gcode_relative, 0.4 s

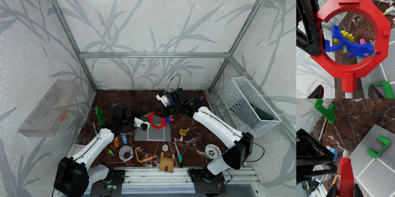R 298 1 263, 22 71 -67, 58 -64 -50, 22. L 289 72 229, 40 -82 -40, -56 13 -82, 56. Camera -111 61 894, 64 -1 -77, -1 -100 0

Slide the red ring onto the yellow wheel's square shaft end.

T1 G91 G1 X0.2 Y0.0 Z-0.1 A0.0 B0.0 C0.0 S0.0
T2 G91 G1 X-1.1 Y15.6 Z12.4 A-0.6 B-1.0 C1.4 S56.3
